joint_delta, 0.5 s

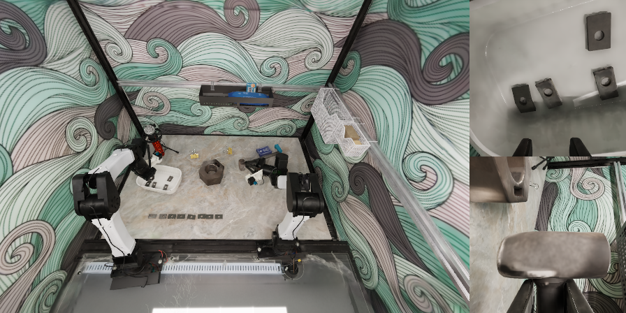R joints -9 97 37 35 -63 -107, 381 -212 154, 55 81 -19, 17 12 98, 20. L joints -1 111 87 -59 -2 33, 389 307 96, 12 3 -99, -55 -83 -9, 30. Camera -146 -61 882, 62 -10 -77, -12 -99 3

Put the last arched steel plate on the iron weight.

R500500500500500500480 L534554522534456422499
